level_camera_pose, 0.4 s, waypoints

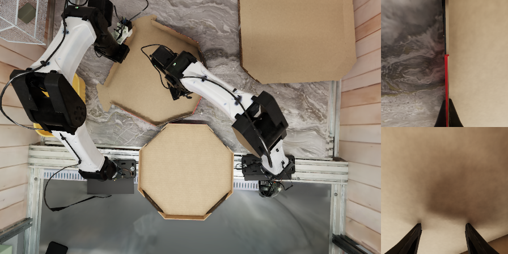R -24 724 156, 1 100 -1, 93 0 38, 59. L -273 724 279, 0 100 -3, 89 -1 -45, 1. Camera 739, 0 100 2, 100 0 0
R494681289501600499593500538059 L432681320500600497589499455001

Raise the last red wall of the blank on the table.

R493684289501600499592499538060 L431678320499600499590500455014
